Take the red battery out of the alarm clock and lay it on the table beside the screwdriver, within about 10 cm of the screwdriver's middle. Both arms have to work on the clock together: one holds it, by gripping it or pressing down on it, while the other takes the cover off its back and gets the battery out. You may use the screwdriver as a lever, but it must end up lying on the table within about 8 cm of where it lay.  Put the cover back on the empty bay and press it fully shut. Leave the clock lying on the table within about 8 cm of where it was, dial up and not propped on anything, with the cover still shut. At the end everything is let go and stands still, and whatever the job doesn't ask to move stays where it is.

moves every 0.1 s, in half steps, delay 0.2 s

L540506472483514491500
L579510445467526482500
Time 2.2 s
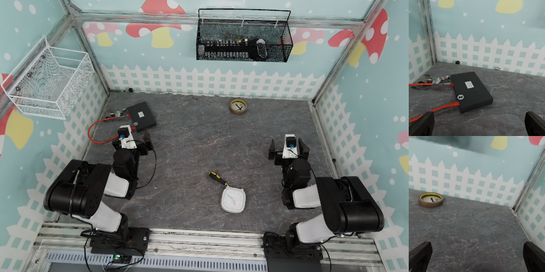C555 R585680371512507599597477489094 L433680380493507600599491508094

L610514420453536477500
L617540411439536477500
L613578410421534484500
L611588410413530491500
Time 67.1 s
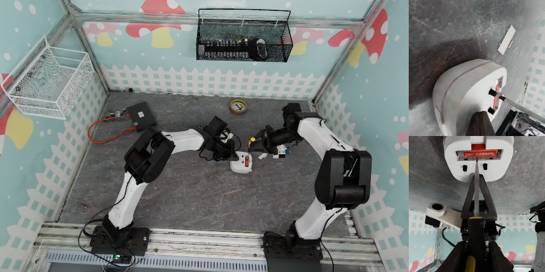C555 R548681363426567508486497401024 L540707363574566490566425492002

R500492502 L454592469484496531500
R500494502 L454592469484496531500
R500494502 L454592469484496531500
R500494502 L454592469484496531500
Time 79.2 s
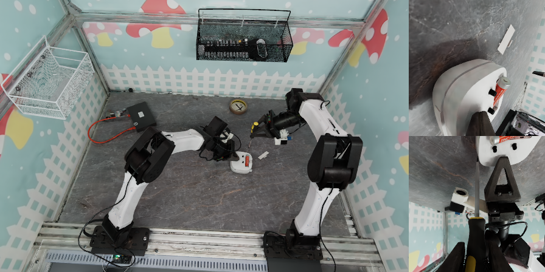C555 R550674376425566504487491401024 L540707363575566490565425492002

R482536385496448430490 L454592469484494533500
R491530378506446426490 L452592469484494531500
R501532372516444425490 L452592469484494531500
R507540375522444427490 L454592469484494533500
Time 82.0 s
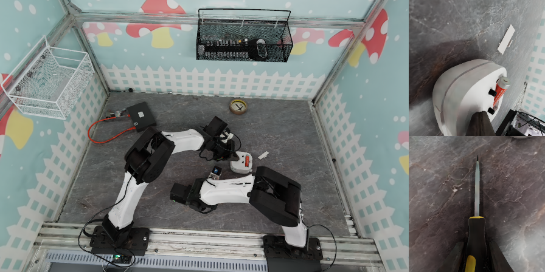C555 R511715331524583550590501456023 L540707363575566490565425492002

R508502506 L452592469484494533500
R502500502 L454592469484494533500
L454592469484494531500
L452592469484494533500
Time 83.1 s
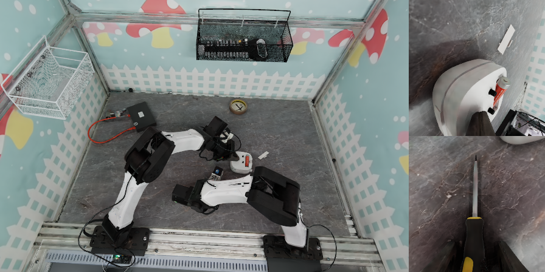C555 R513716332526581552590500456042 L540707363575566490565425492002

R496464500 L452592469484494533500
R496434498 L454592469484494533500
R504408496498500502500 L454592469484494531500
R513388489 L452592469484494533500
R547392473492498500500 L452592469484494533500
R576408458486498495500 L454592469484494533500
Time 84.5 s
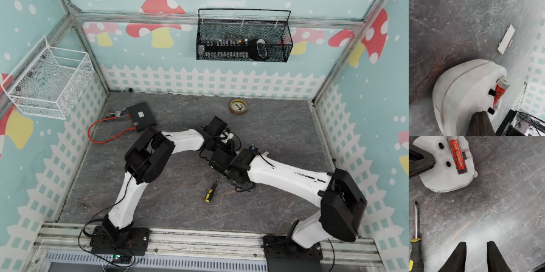C555 R545692334529592527589485456020 L540707363575566490565425492002

R496518608462456536500 L454592469484494533500
R488520613470458542500 L452592471484494531500
R479518595480462539500 L454592469484494531500
R476518579488468537500 L454592469484494533500
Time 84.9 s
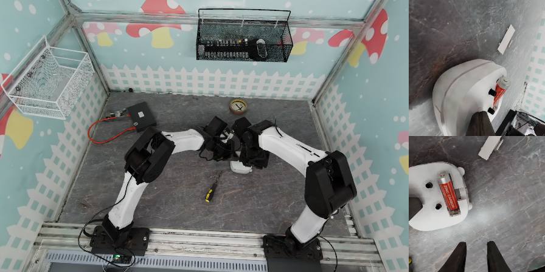C555 R554696354517599504594485471020 L540707363575566490565425492002

R472520544494476528500 L452592469484494533500
R471520524497482522500 L452592469484494533500
R472510510501488518500 L452592471484494531500
R474502507503492514500 L454592469484494531500
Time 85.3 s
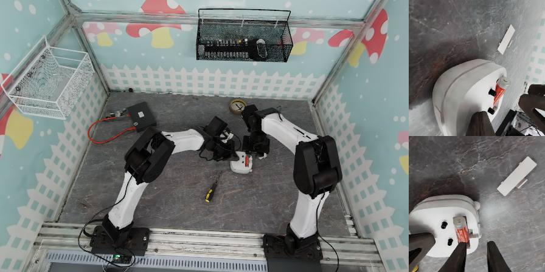C555 R555701364506600498598493481020 L540707363575566490565425492002

R478498503501496512500 L454592469484494533500
R480498501501496510500 L452592469484494533500
R482498501501498510500 L452592469484494533500
R480498501501498510500 L452592469484494533500
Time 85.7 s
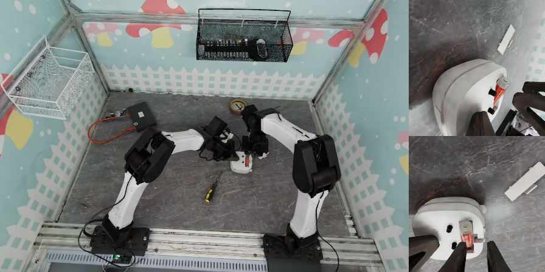C555 R554702364504600499599495483020 L540707363575566490565425492002

R484498501500498508500 L452592469484494533500
R490498501500498506500 L454592469484494531500
R494498500 L454592469484494533500
L452592469484494533500
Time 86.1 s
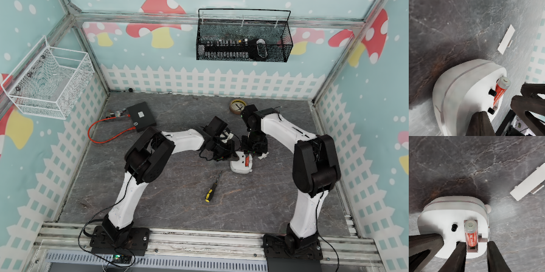C555 R552702364501600499599499484020 L540707363575566490565425492002

L452592471484494531500
L454592469484494533500
L452592469484494533500
R500502506 L452592469484494531500
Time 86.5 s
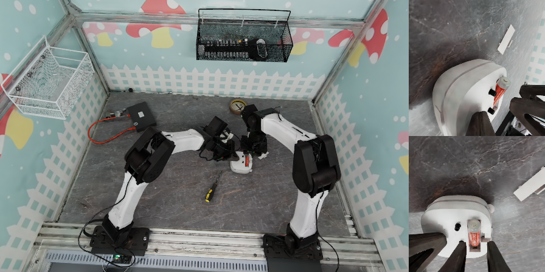C555 R552702364500600499599500484020 L540707363575566490565425492002

R501506510500502500500 L452592469484494533500
R501510514 L452592471484494533500
R501514518 L454592469484494533500
R499514518 L454592469484494533500
R499514518 L452592469484494531500
R501512516 L452592471484494531500
R501514514 L452592469484494533500
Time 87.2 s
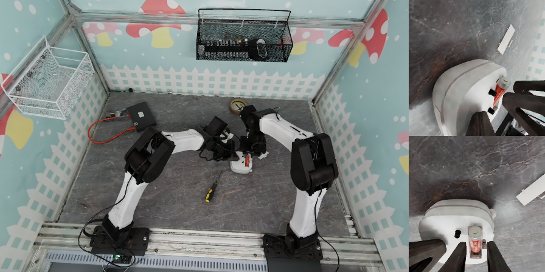C555 R551704365500600498599499485020 L540707363575566490565425492002

R503516510 L454592469484494533500
R502520508 L452592469484494533500
R504518504 L452592469484494533500
R506516500 L452592469484494533500
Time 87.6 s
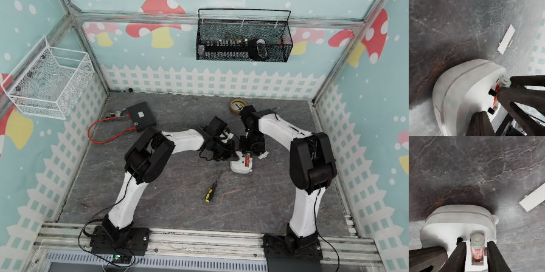C555 R551705367500600500599500485020 L540707363575566490565425492002

R506514498 L454592469484494531500
R506512496 L454592469484494531500
R506512496 L452592469484494533500
R506512496 L452592469484494533500
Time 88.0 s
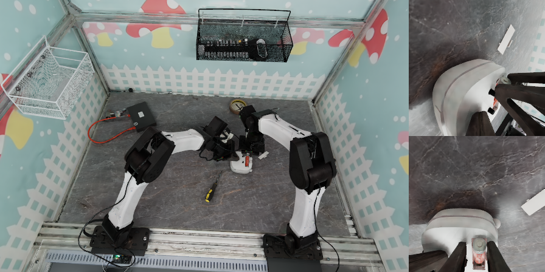C555 R551706368499600500599501485020 L540707363575566490565425492002

R506510496 L452592469484494533500
R504506498 L452592469484494533500
L452592469484494531500
L454592469484494533500
L454592469484494533500
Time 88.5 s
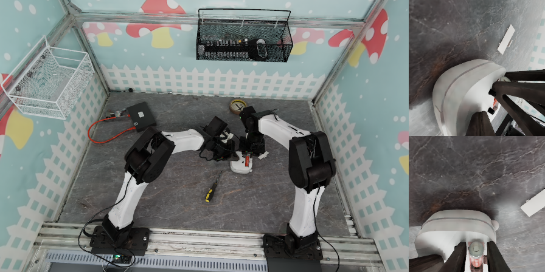C555 R551707367500600499599500484020 L540707363575566490565425492002

R500500500500502500495 L454592469484494531500
R500500500500502500495 L454592469484494531500
R500500500500502500491 L452592469484494533500
R500500500500502500492 L452592469484494533500
R500500500500502500493 L452592469484494533500
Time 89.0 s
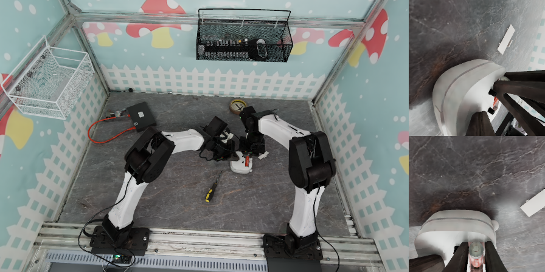C555 R551707367500600499599500484015 L540707363575566490565425492002

R500500500500502500494 L452592469484494533500
R500500500500502500495 L452592469484494533500
R500500500500502500505 L452592469484494533500
R500492500 L452592469484494533500
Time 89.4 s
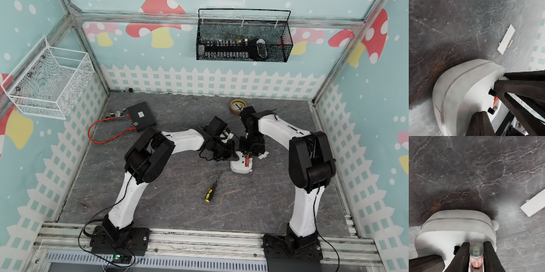C555 R551707367500600499599500484013 L540707363575566490565425492002

R500482500 L454592469484494531500
R500472500 L452592469484494533500
R500462500 L454592469484494533500
R500452500 L465570476487496525500
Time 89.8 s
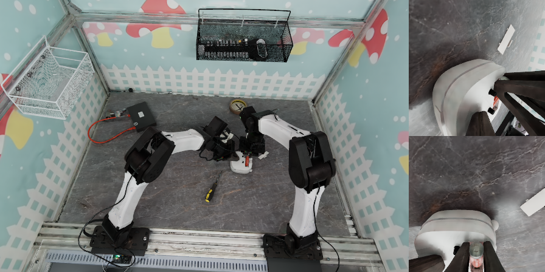C555 R551707367500600499599500483013 L540707363575566490565425492002

R500444500 L475548483491496517500
R497442488 L485530489495498510500
R495442476 L494510494498498504500
R489448447 L496496496498500502500
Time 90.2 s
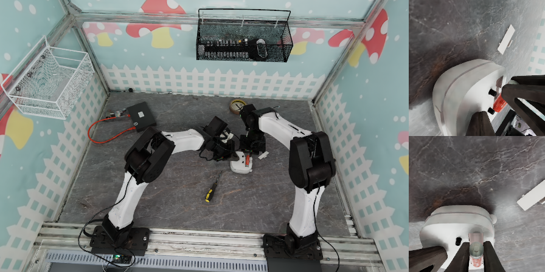C555 R551704367500600497599499483013 L540707363575566490565425492002

R484454421506498502500 L496482498498500502500
R477468403504486500500 L482466499
R469476414506478500500 L468452502
R467482444506458496500 L428434506
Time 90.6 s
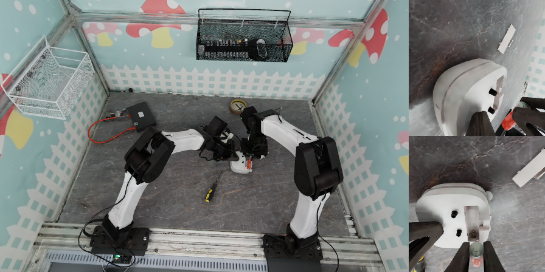C555 R550700355501600495599498484013 L540707363574567490566426493002

R464486464506440494500 L390416510
R465488480504424492500 L361398518504500494500
R469490482499412490500 L357380518509504487500
R471494484497406488500 L362376510509510483500
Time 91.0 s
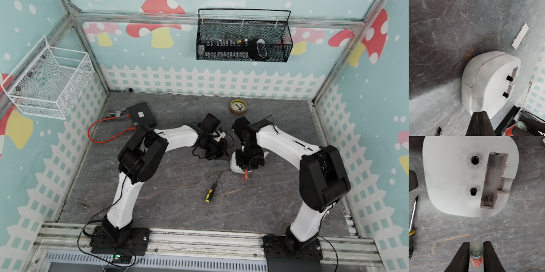C555 R544700347504600495600497507013 L524704365569571489571430499002

R471496484495402486500 L364382500509512483500
R469496486493400484500 L411410487507514486500
R467494486491400484500 L459434478505514486500
R469492486489400485500 L499448474507514486500
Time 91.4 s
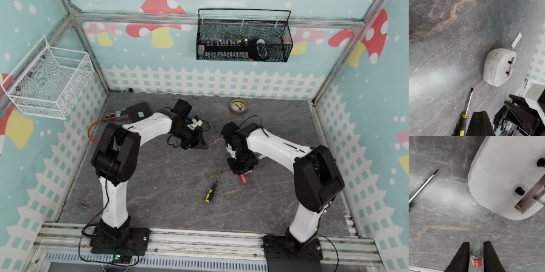C555 R539701343510599496587493550013 L501693371570571493571429500002

R471494484489400485500 L515448477507514486500
R473492481487400485500 L515448487509510483500
R471492482485400485500 L514448491509508483500
R471494484485402485500 L514450497511506485500
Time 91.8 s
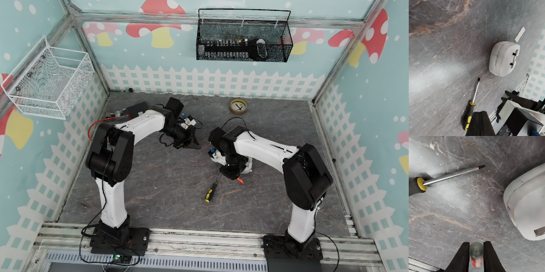C555 R533703341517598497559492580013 L499692368570571489571430499002

R473498483483404483500 L510460499509504489500
R481512485485422485500 L506478502506502494500
R487526489489438487500 L504494504
R496538494493458490500 L502502506
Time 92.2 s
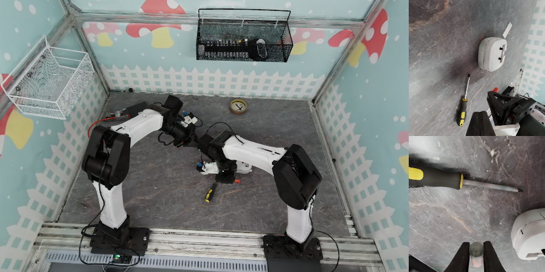C555 R528704338524597499518496598013 L500686367574567489566425494002

R498548498498472494500 L500504506
R500546498498482498500 L500502506
R498540500500488498500 L500504506
R494530502502490500500 L500504506
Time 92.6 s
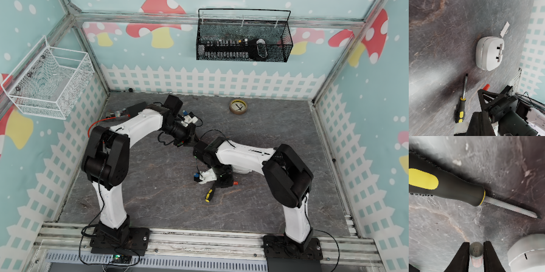C555 R528712337529596499499501600013 L501686367574566489566425493002

R494526502502492500500 L500504504
R496518500500492500500 L500506502
R498508498500492500500 L498506502
R496508498500492500500 L498506500
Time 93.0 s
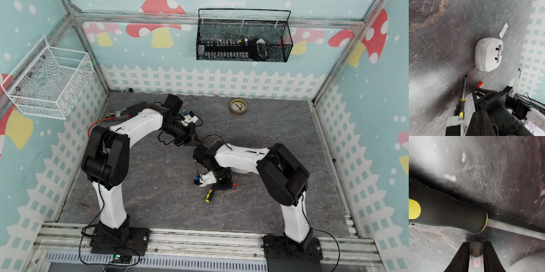C555 R527716337528596501498500600013 L501685367575566490565425492002

R496508498500494500500 L498508500
R496508498500494500500 L498508500
R496508498500494500500 L498508500
R496508498 L498506500
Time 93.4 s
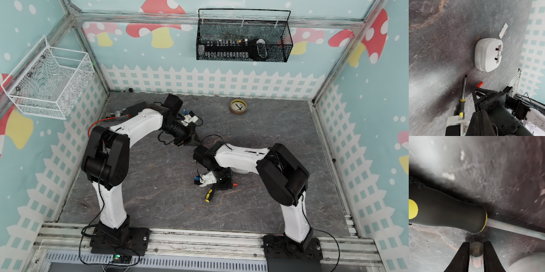C555 R528716338529596501498500600013 L501685367575566490565425492002

R496506498 L498506500
R496506498 L498506500
R496506498 L500504500
R496506498
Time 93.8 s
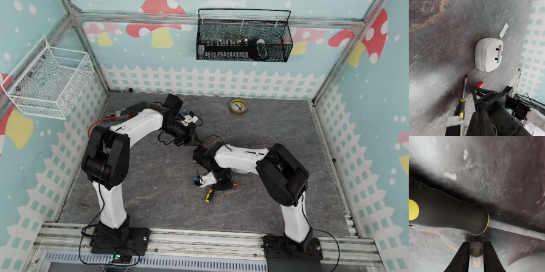C555 R528716338530596502496499600013 L501685367575566489565425493002

R496506498
R496506498
R496506498498498502518
R496506498498498502518
R496504498498498502512
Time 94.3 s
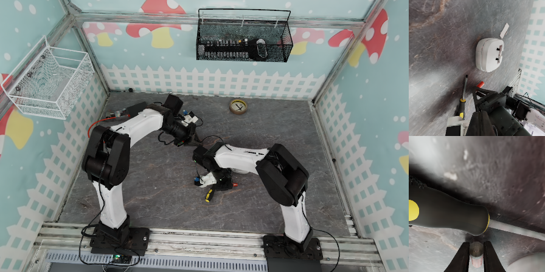C555 R528716338529596502496499600016 L501686367574566489566425493002

R498500494
R498500494
R498500494
R500470494
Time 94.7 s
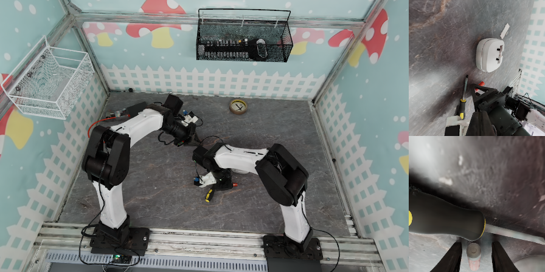C555 R527717338529596503495498600030 L501686367574566489566425493002

R500438494
R500408494
R500382496
R544376506500518506540
R591380511499538510540
R630408531499558512522
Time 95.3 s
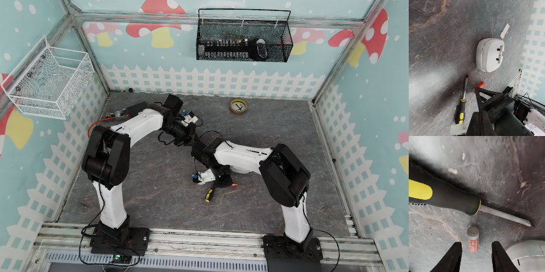C555 R526707339527596503495498600048 L501686367574566489566425493002

R643434546499568514500
R630470559499570516500
R614492568501570520500
R597506581505570522500
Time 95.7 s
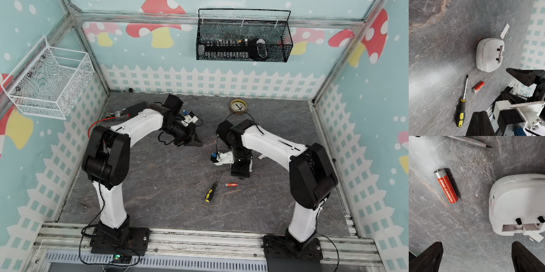C555 R548698349519598496529498596070 L501686367574566489566425493002

R585518595509570522500
R572528606513566521500
R564530611515564521500
R543526588515550517500
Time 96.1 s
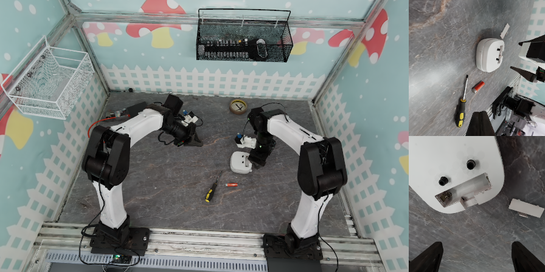C555 R566703362509599492562501578070 L501686367574566489566425493002

R524524567513538513500
R506524538511522509500
R493524524508512508500
R495512516506508506500
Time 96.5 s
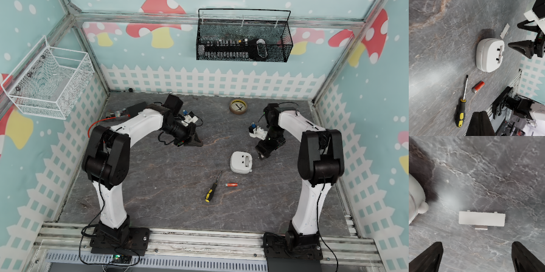C555 R573710372502600495578502563070 L501686367574566489566425493002

R494506508504506504500
R496498504
R498494502
R498492500
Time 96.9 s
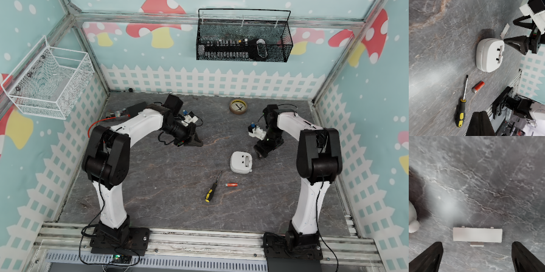C555 R572713374500600498578501562070 L501686367574566489566425493002

R498490500
R498490500
R498490500
R500492500
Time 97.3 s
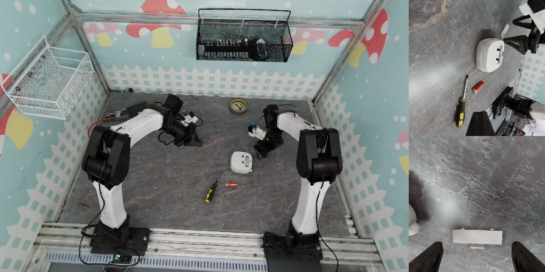C555 R572713374500600498579501561070 L501686367574566489566425493002

R500492500
R502492500
R502492500
R500492502
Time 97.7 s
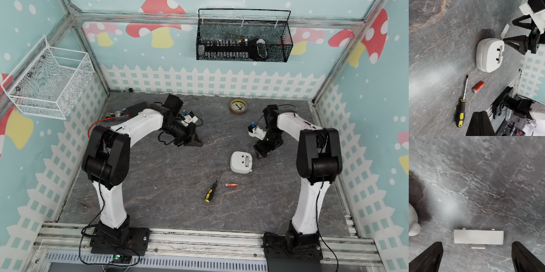C555 R572713374499600498580502561070 L501686367574566489566425493002

R500492504
R500492504
R500492506
R500492504
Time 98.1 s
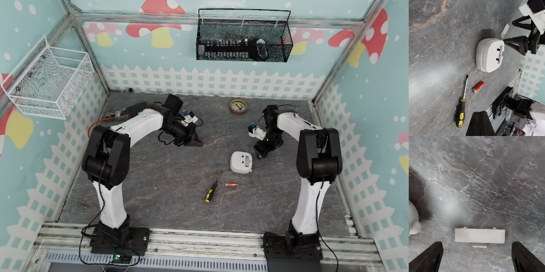C555 R572713374499600497580502561070 L501686367574566489566425493002

R500494504
R500496502
R500496502
hold
hold
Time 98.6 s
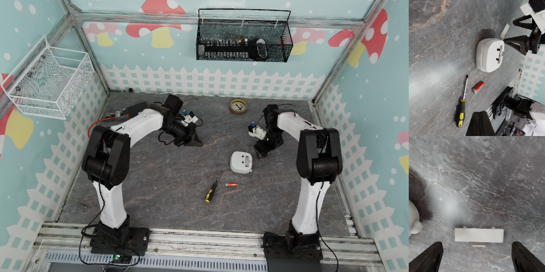C555 R572712374499600498580502561070 L501686367574566489566425493002

hold
R502508502
R502514502500500498500
R502518504
R502520504
R502526504
R502532502500500496500
R502534500
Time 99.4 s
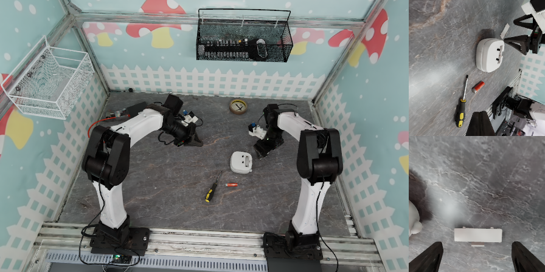C555 R572712375499600499580501561070 L501686367574566489566425493002

R502534496
R504534492496500496500
R503532490494500496500
R503532488494500496500
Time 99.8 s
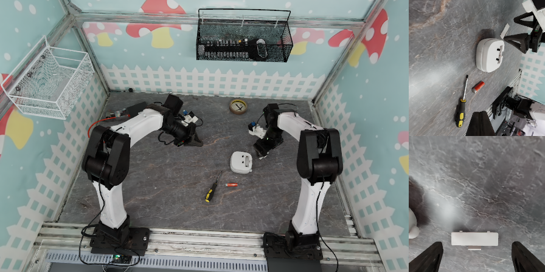C555 R572712376499600502580500561070 L501686367574566489566425493002

R501528490494500496500
R502524492494500496500
R502516496
R500506498
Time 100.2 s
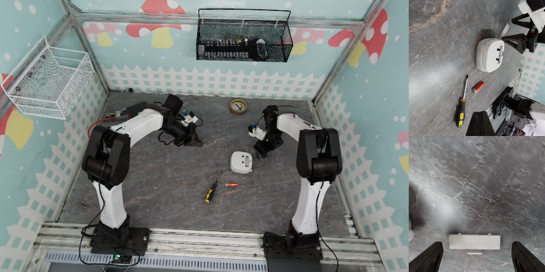C555 R572715375501600500580500560070 L501686367574566489566425493002

hold
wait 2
R498498500500500502495
R498498500500500502495
R498498500500500500490
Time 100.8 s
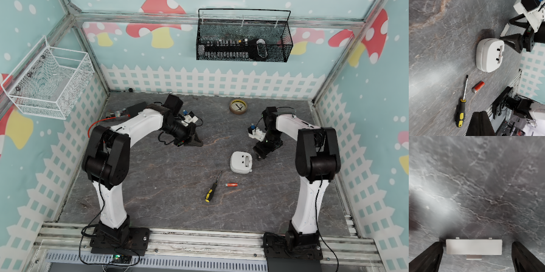C555 R573716375501600499580500560069 L501686367574566489566425493002

R498498500500500500490
R498498500500500500490
R498498500500500500490
R500498500500500500490
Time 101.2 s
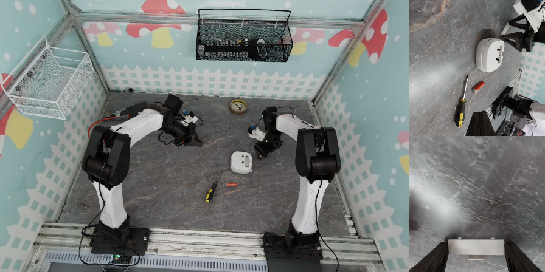C555 R573716375501600499580500560057 L501686367574566489566425493002

R500498500500500500490
R500498500500500500495
R500498500500500500495
R492466494500498502495
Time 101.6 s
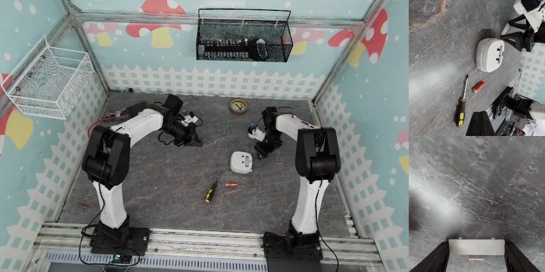C555 R573716375501600499580500560056 L501686367574566489566425493002

R483432489500498502505
R471416482502486506500
R461404482507476512500
R453418475511460519500
